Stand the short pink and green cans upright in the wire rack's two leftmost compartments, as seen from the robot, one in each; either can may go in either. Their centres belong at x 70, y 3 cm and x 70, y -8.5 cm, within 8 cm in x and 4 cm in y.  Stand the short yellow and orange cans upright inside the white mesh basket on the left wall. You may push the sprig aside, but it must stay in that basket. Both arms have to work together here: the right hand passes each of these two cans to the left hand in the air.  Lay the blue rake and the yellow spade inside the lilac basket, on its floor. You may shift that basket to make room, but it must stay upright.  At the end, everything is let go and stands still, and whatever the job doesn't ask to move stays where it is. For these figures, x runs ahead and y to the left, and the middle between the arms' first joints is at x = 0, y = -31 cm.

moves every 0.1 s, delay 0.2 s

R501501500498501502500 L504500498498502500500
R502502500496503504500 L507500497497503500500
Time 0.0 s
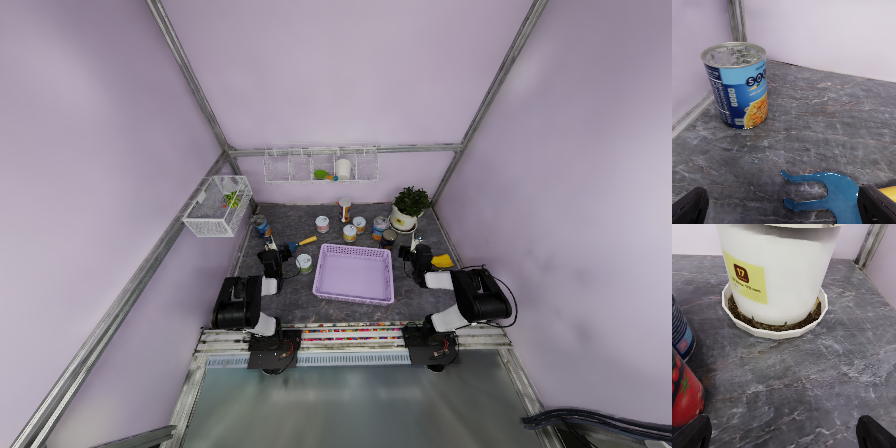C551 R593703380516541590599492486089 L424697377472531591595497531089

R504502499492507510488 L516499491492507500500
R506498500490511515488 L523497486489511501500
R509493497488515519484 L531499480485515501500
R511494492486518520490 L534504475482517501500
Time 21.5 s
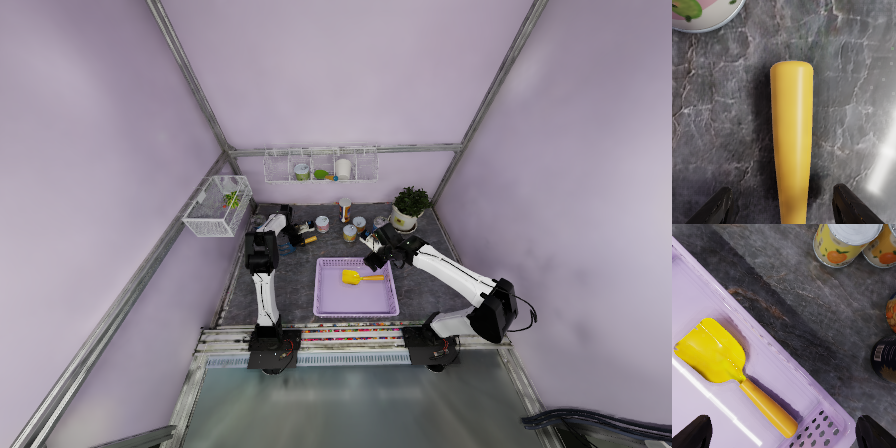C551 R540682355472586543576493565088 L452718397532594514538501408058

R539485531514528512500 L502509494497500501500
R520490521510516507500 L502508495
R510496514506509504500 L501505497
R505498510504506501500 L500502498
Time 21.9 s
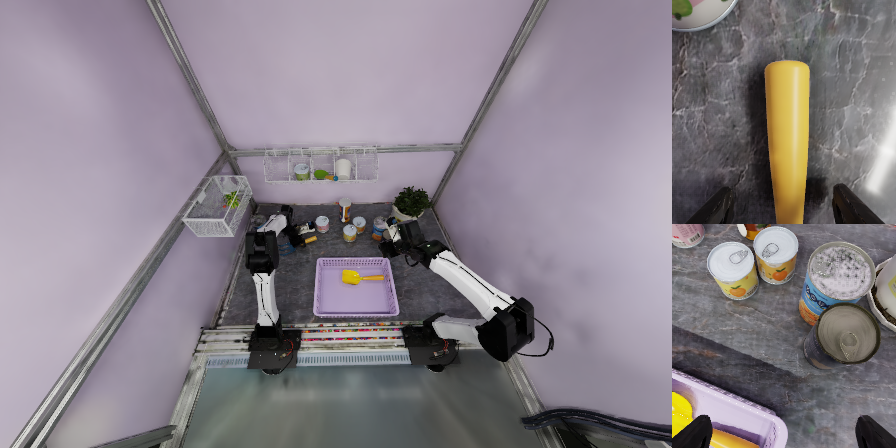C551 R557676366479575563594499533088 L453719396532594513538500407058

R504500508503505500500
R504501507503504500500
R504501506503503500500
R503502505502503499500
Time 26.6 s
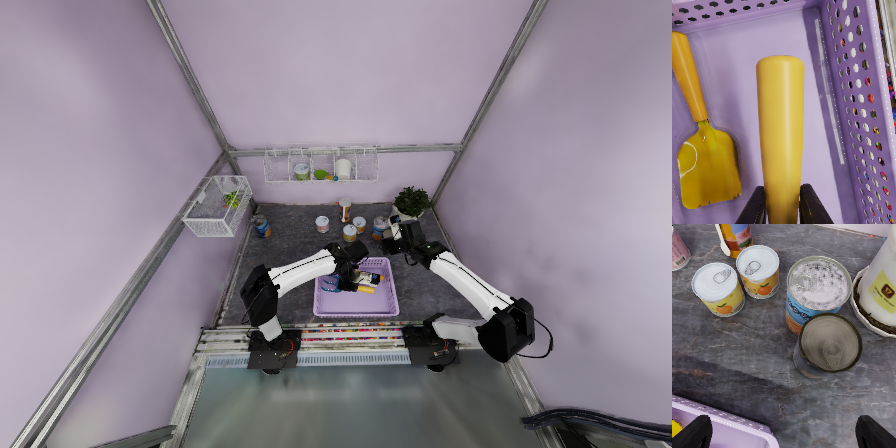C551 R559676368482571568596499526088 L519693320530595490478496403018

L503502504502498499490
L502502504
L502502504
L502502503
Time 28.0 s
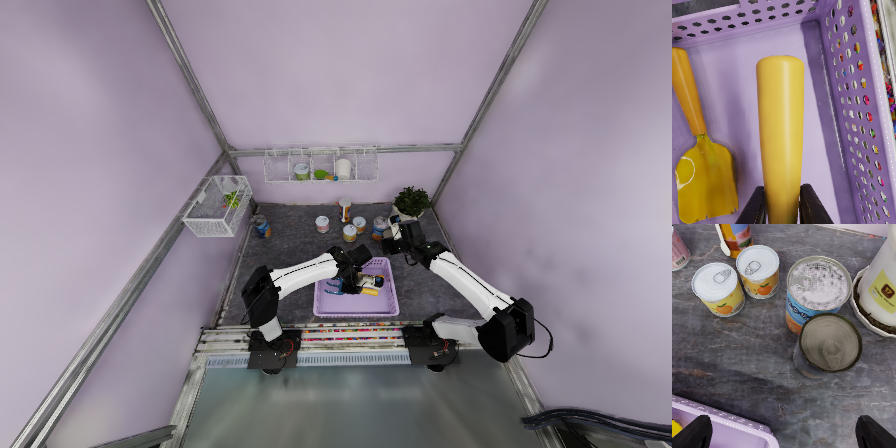C551 R559676368482571568596499526088 L521694320532594492479499402018

L504542500500498500490
L503552499500497500490
L505553499501497498490
L508540501502498496490
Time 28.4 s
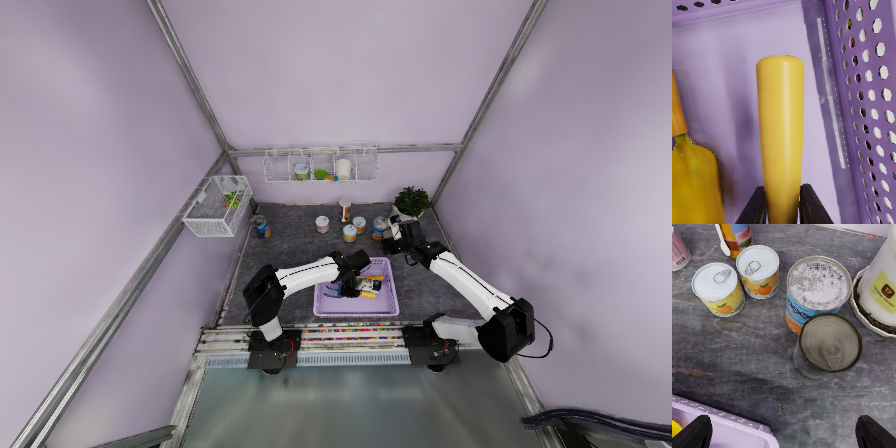C551 R559676368482571568596499526088 L520704319529595491481496402018

L511528504503499495490
L513515506503500495490
L511508505503500495490
L507504503502500497490
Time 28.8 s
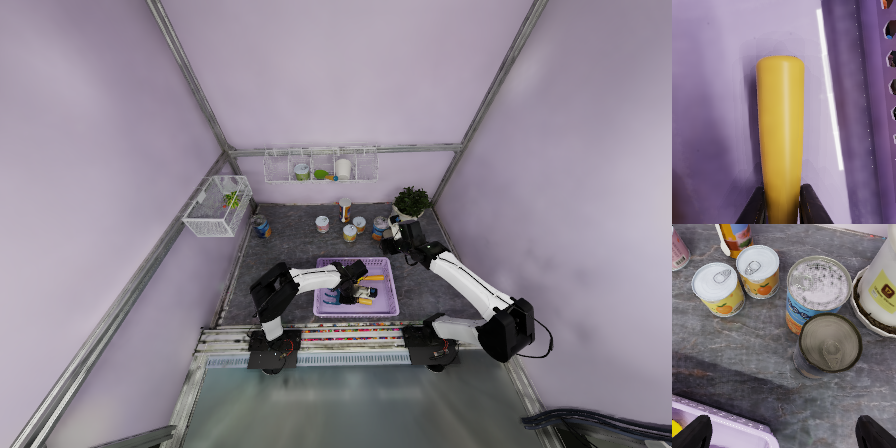C551 R559676368482571568596499526088 L519718318529595491483496402018

L504502501
L504501500
L503501500
L502501499
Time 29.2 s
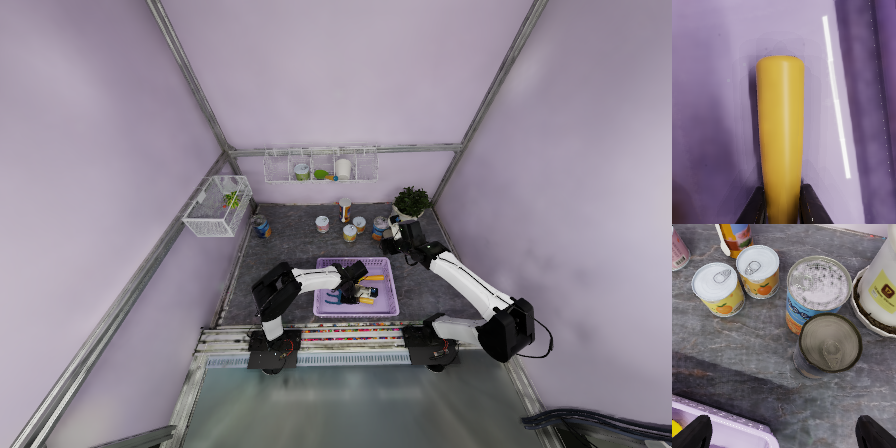C551 R559676368482571568596499526088 L521719319532595493483498401018

hold
hold
hold
hold
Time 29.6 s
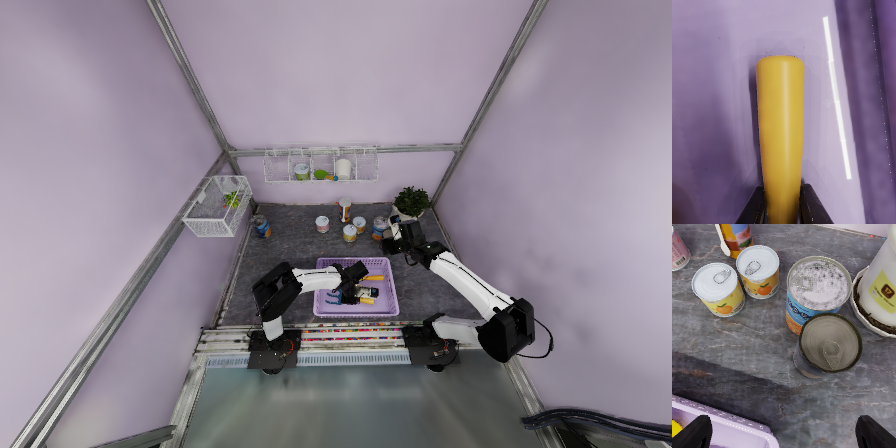C551 R559676368482571568596499526088 L521720318532595493483498401018

hold
L500500500500500500529
L500500500500500500529
L500499500500500500521
L500500500
hold
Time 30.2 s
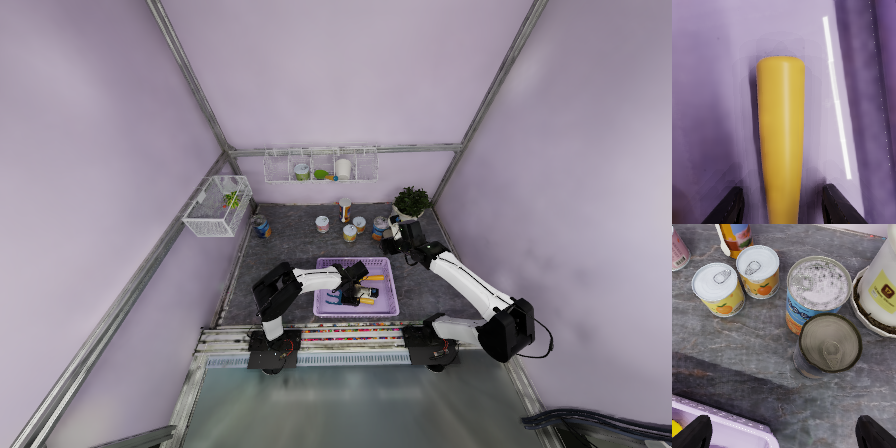C551 R559676368482571568596499526088 L521720318532595493483498401045

hold
L501490501
L502480501
L501455506500498499500
L499433511501495498500
L487431535503483496540
L474440555504471495540
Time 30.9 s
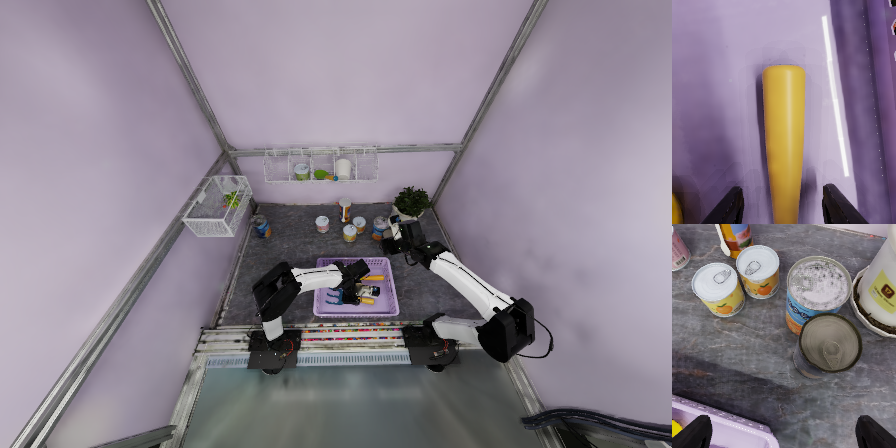C551 R559676368482571568596499526088 L523712320531595493483498401046

L457460572503462496524
L452472576503458496500
L454474576504458494500
L459470578507459492500
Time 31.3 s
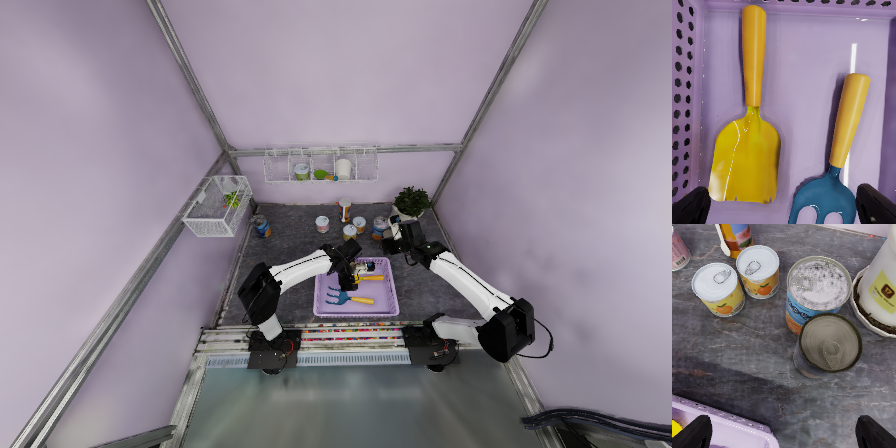C551 R559676368482571568596499526088 L513698340536593508517502401088

L463468583509460490500
L465471587510460489500
L467481590510461490500
L468491591508463491500
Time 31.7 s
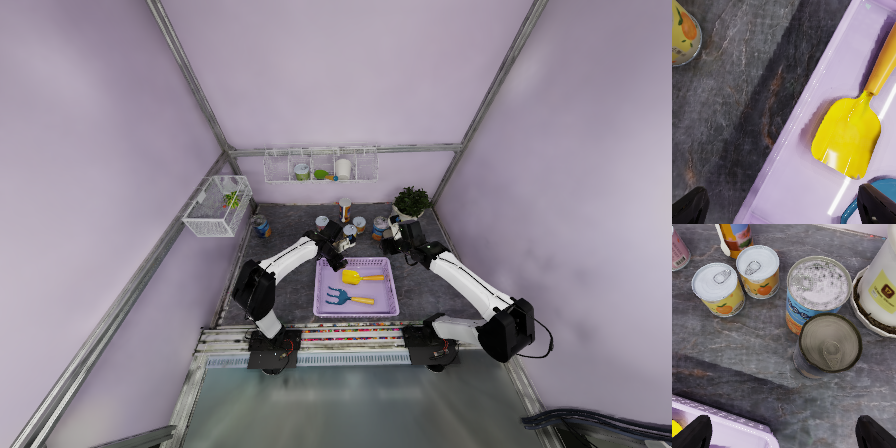C551 R559676368482571568596499526088 L501693360534590525552504415088

L468498591508465491500
L467499592510465491500
L464499589511467491500
L461500586512468491500
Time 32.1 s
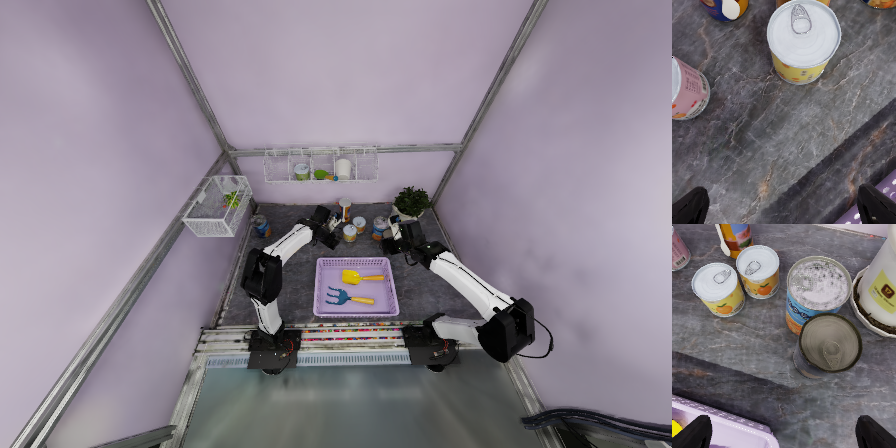C551 R559676368482571568596499526088 L491693387528587541580503440088

L466497568511474492500
L472495552509480493500
L484490531508488496500
L492487520507493497500
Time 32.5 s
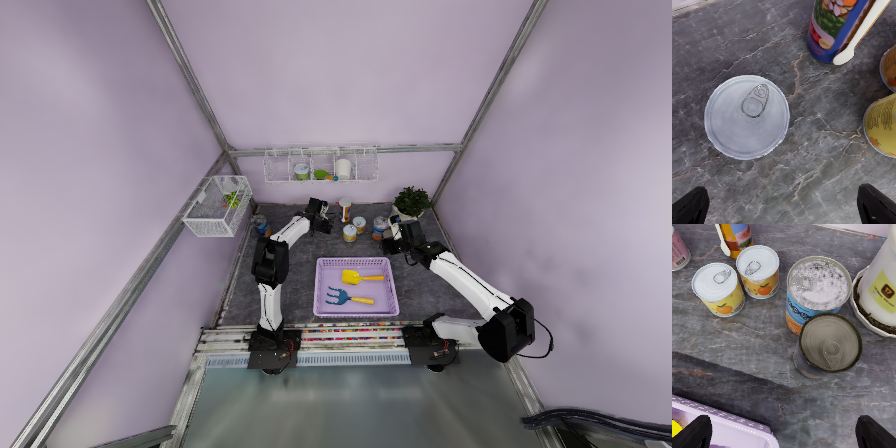C551 R559676368482571568596499526088 L480698409519582553594500466088

L495488513506496498500
L495489511505497499500
L495490511505498500500
L495490510504498500500
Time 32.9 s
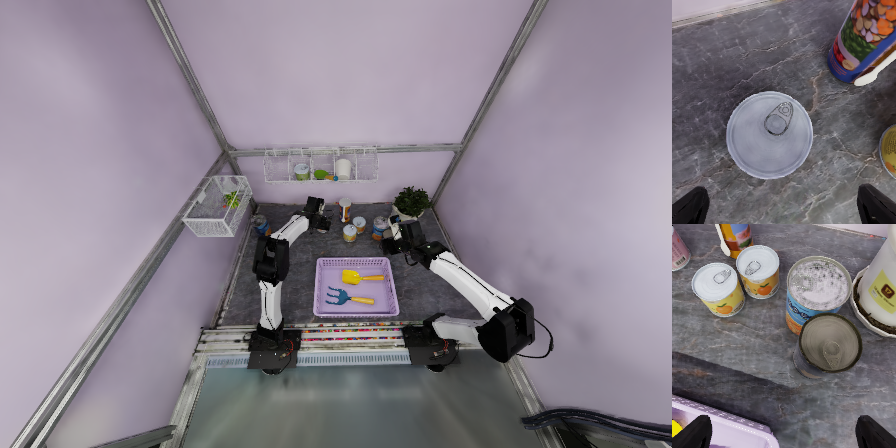C551 R559676368482571568596499526088 L479697413518580557596498472088

L495491509504498500500
L496494507503498500500
L496498504
L498500501
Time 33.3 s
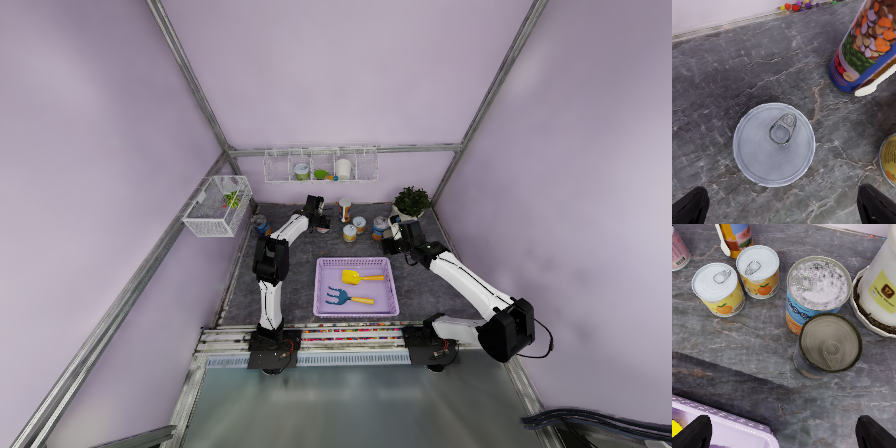C551 R559676368482571568596499526088 L478695415517578560596499473088

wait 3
L500506500
L500510501
L499524502
L497537501
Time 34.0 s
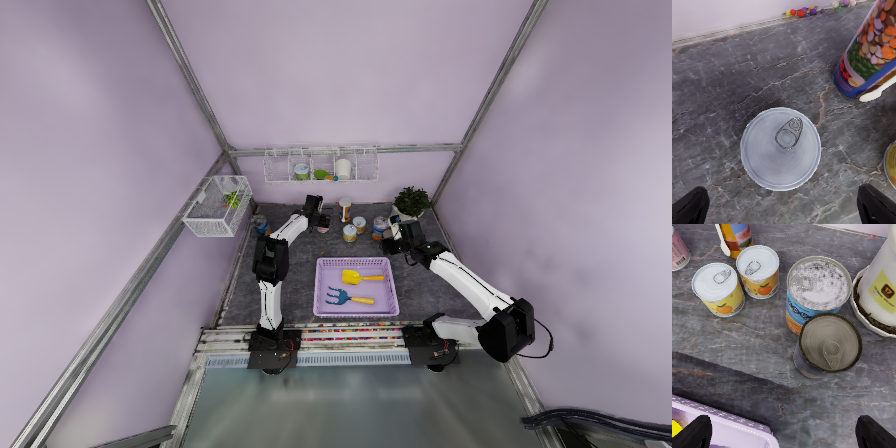C551 R559676368482571568596499526088 L478694416517577561597500474088

L498544505
L501544509497501500500
L504530514
L506516517
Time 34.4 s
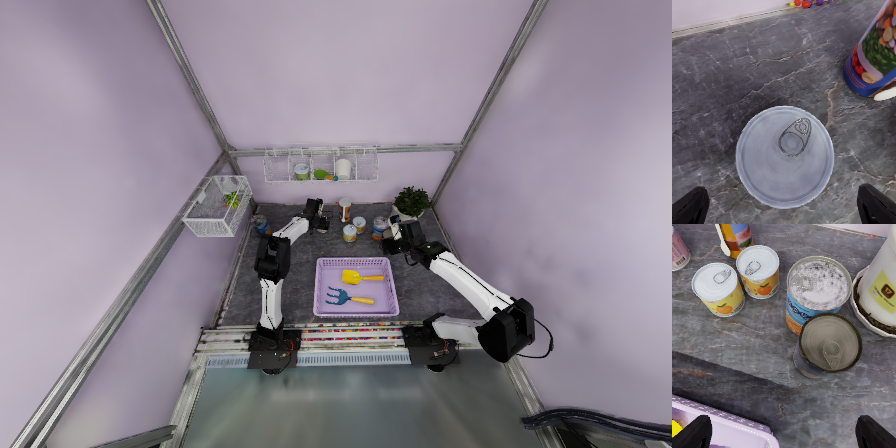C551 R559676368482571568596499526088 L477703418516578561597500475088

L507501517
L506496513
L503500504
L502504499
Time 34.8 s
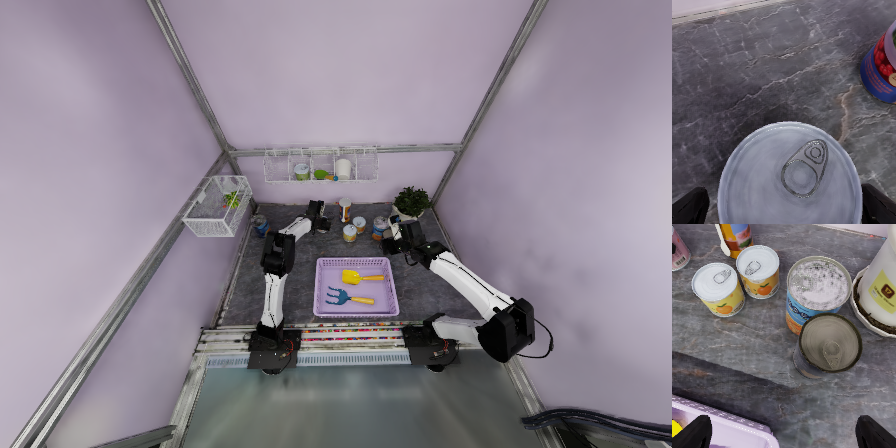C551 R559676368482571568596499526088 L478709423516578561597500475088

L501506497
L501506497
L501506497
L501506497
L501505497
L501504498
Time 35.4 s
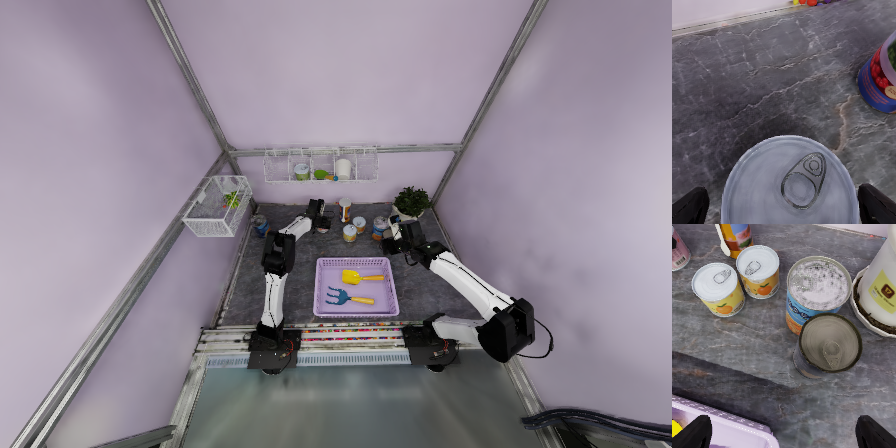C551 R559676368482571568596499526088 L478709424516577561597500475088

L501502498
L501502498
hold
hold
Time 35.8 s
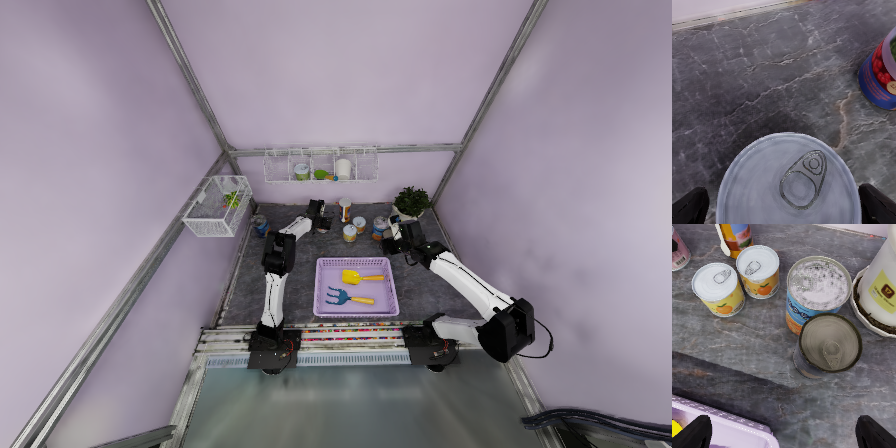C551 R559676368482571568596499526088 L478710424517578560597499475088

hold
R498500505499502500500 L500500500500500501472
R496499510498505500500 L500500500500500500472
R489499523496512500500 L500490501500500500485
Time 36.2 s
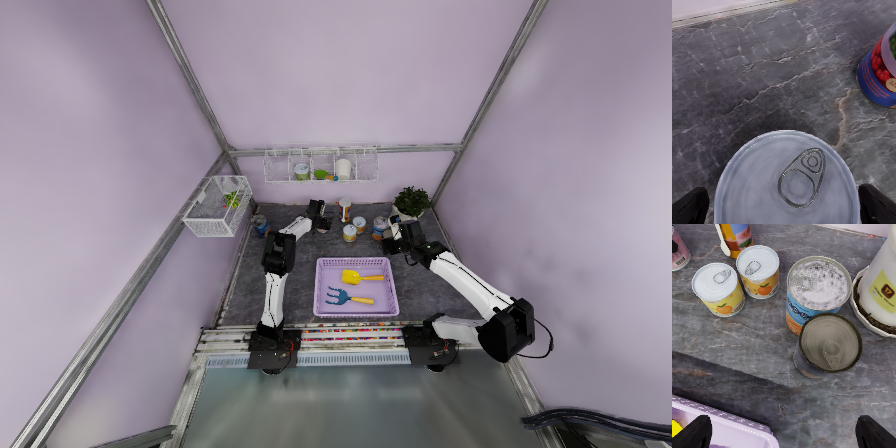C551 R559676368482571568596499526088 L479710423517578560597499474076

R483498535495519499500 L500481502500500501487
R478501542496524498500 L495458498501499500487
R479505542496528497500 L492435496504499499487
R479510538498530496500 L480418487508497498490
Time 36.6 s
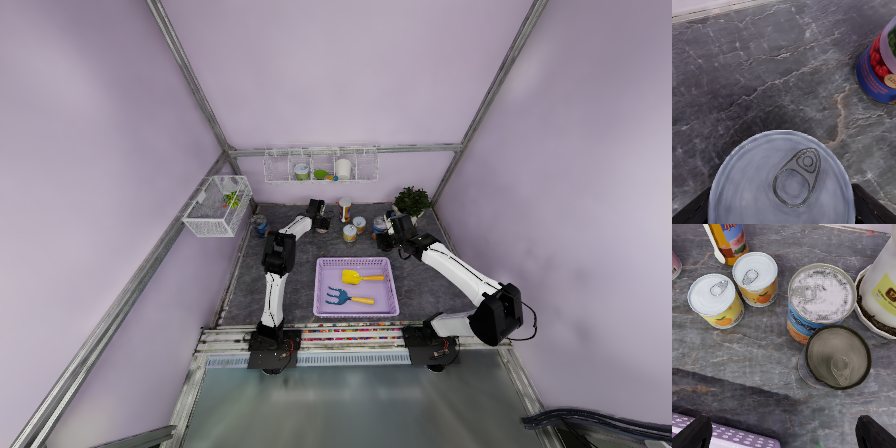C551 R553675375488574566598500518088 L478709423517580558596499474074

R478512536501530495500 L470400478512497497490
R476516532504530494500 L461388476519495495490
R476519530506530493500 L456392475521494494490
R474522526509529492500 L454403483523493494490
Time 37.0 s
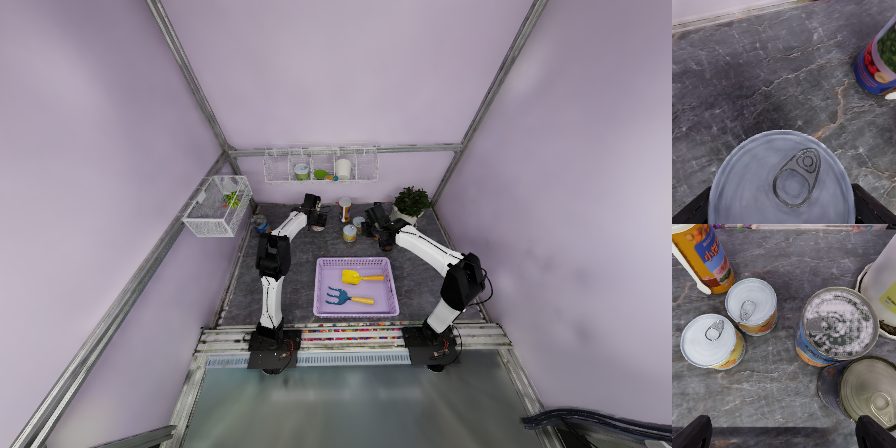C551 R542678388504575565600498495088 L472695418515580557597499476074

R473524522511528492500 L454412492524493495490
R472526517514526492500 L455415501526493495490
R471527513516524492500 L455410505529493496490
R473528508518522492500 L456404505532493497490
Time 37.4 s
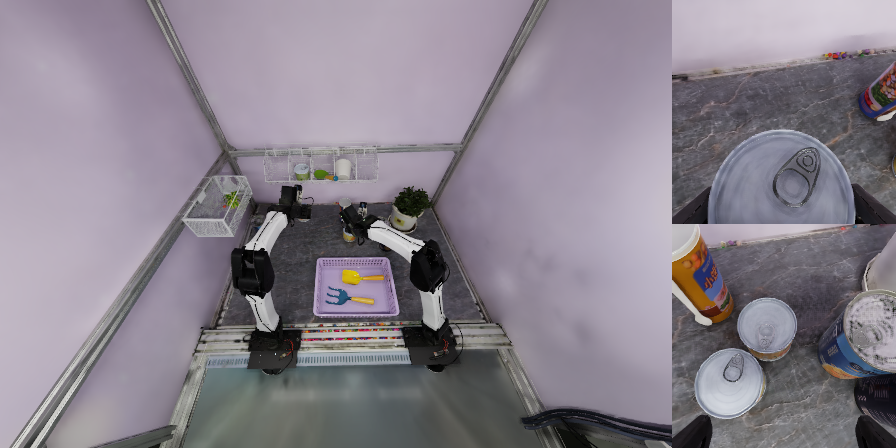C551 R528686397522570567596496472088 L456670412512569571599498485074

R474529504519520492500 L456397503534493498490
R483522500517516492500 L458393499535493499490
R491516499515513492500 L460391495536493500490
R502506499511510493500 L471400493533495501490
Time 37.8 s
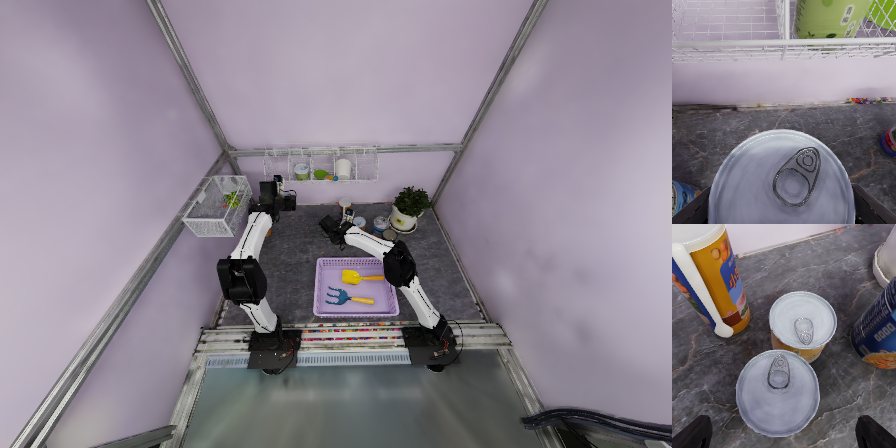C551 R515696400536560572590499456088 L439653413505555583600498495074

R507499501508507494500 L481408492530497501490
R509499501505505494500 L493423493525500501490
R508500500503504494500 L500436494521501501490
R507501500503503494500 L503444494518501501490
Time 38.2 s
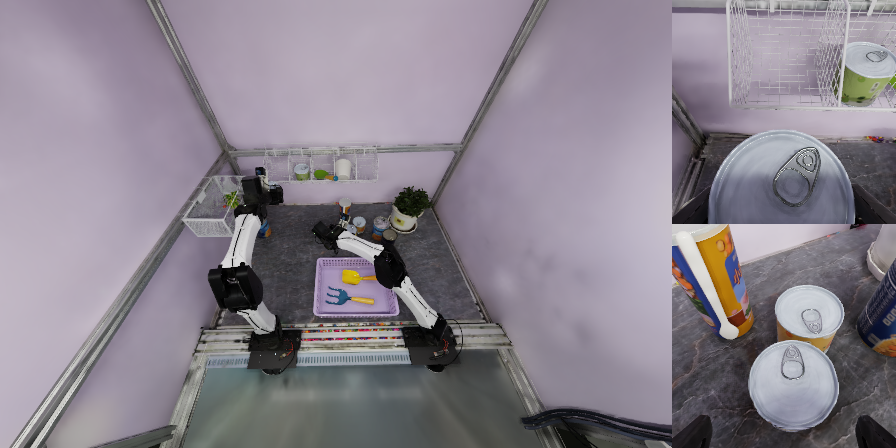C551 R512699399542553574587502450088 L428639413498541591600498503074

R506502500502503494500 L504447494517501501490
R505503500501502494500 L503447494517501501490
R503504499500501495500 L503447494517501501490
R503504499500501497500 L503450494516501501490
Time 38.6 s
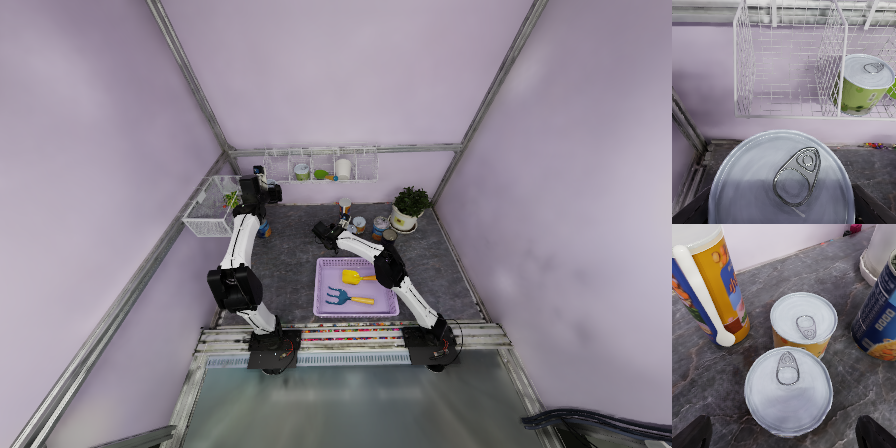C551 R513698400544550574586501448088 L427637413498539592600498502074

L502459496513501501490
L501474500509500501490
L500493503503500500490
L500507504
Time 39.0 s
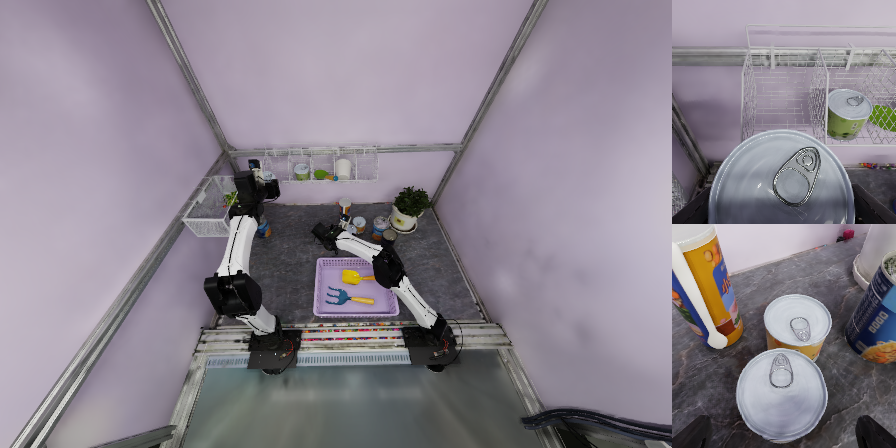C551 R514699399547548574585498447089 L428624411499526597600499501074

L500512504497500500490
L500512504497500500490
L500512503497500500490
L500512503497500500490
L500512503497500500490
L500511503
L500510502
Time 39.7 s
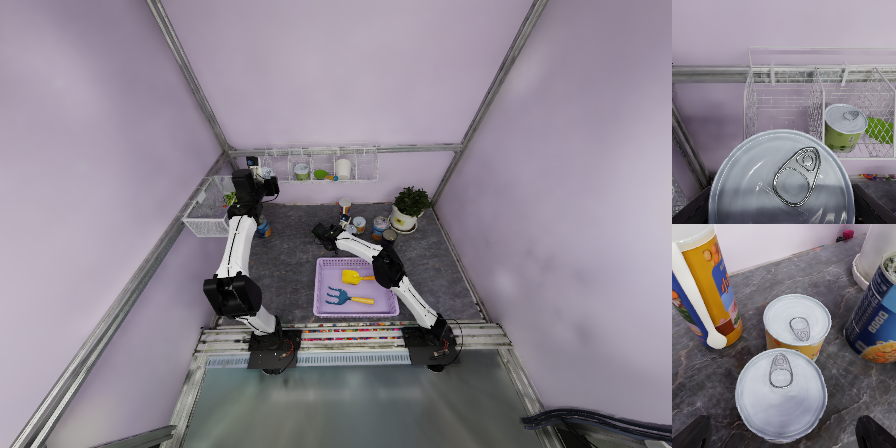C551 R514699399547548574585498447089 L428621411499523597600500501074

L500507501
L500505500
L500504500
L500503500
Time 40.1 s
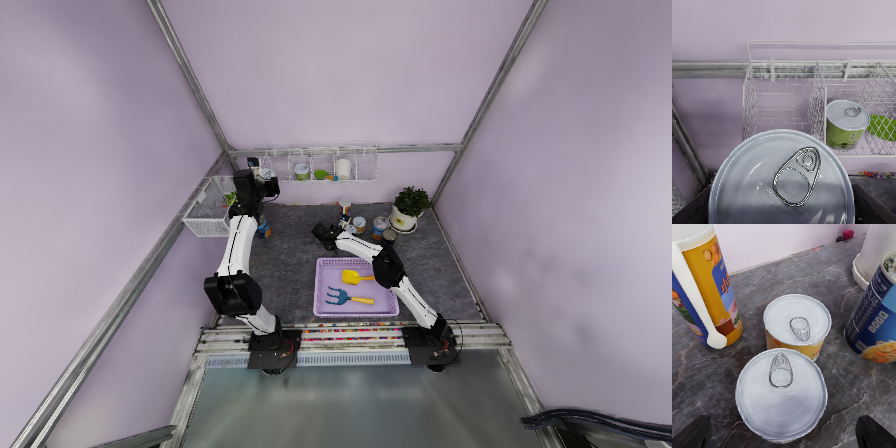C551 R514699399547548574585498447089 L428623412499524597600499501074

L500502500
hold
hold
hold
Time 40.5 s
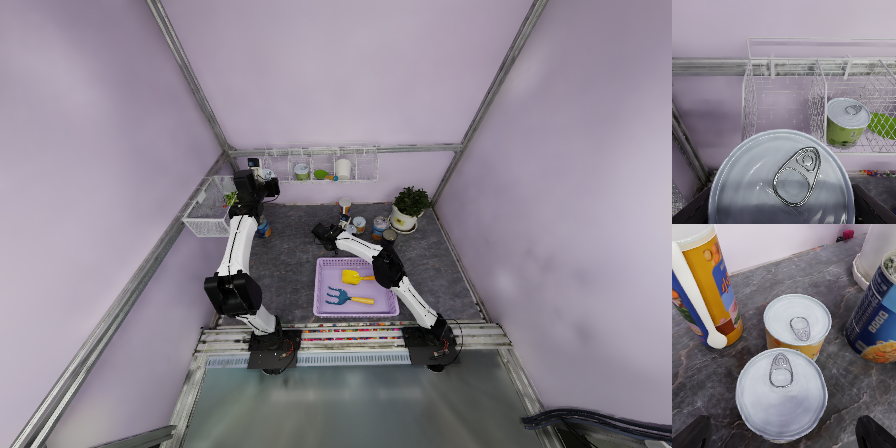C551 R514699399547548574585498447089 L428624412499525597600499501074

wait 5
R500504501 L500497507
R500507502 L500495514502500500490
R501517505 L499491532503500500490
R503526507 L499485545506499500490
R506535508 L499483554508499500490
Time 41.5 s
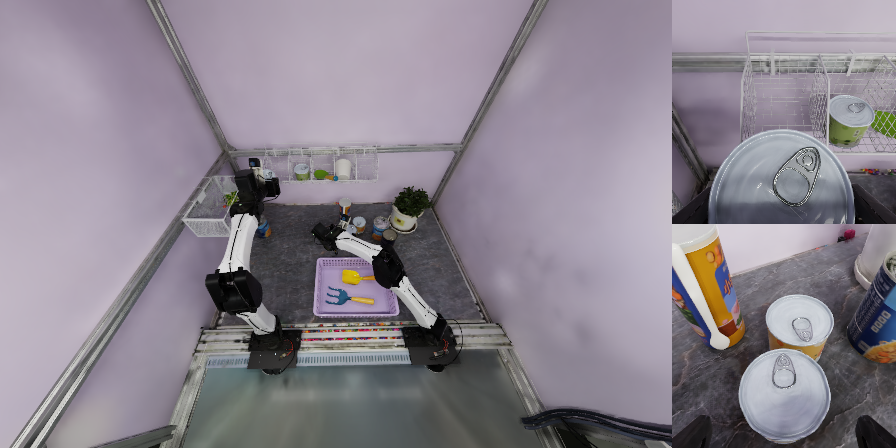C551 R514699400547548574585500447089 L428626415499526596600499501074

R508540508497499498500 L501487555508500500490
R510539510497499498500 L502496551506499500490
R512536512 L501502546504499499490
R513527515 L501514532500499499490
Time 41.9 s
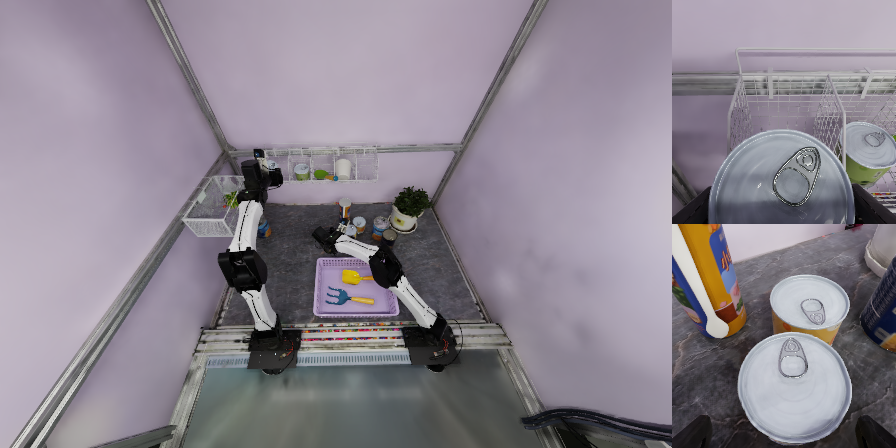C551 R513708401546548575585500448089 L427626433500523597600500500074

R513521515 L500522522496499499490
R511515513 L500528513493498499490
R510511510 L499526512493498499490
R508510505 L500521509496499499490
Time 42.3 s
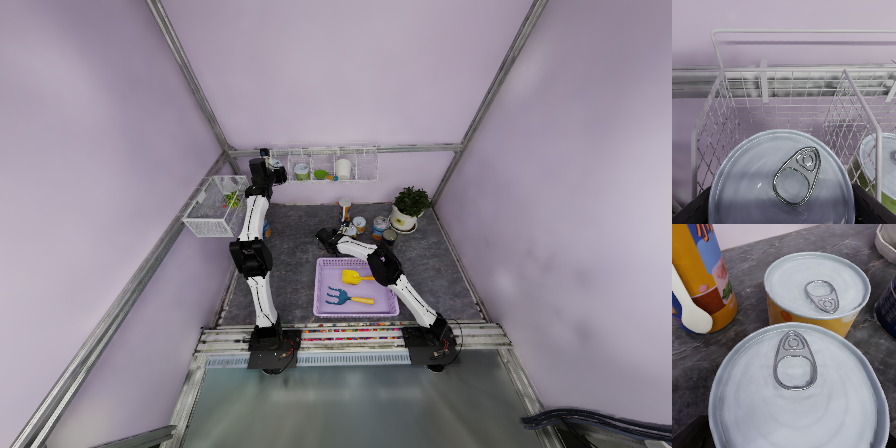C551 R516715405546548575585500447089 L428634445500525597600500500074

R507509502498500498500 L500516506
R507510500497500498500 L500508503
R507510500497500498500 L500506502
R507508500497500498500 L501505500
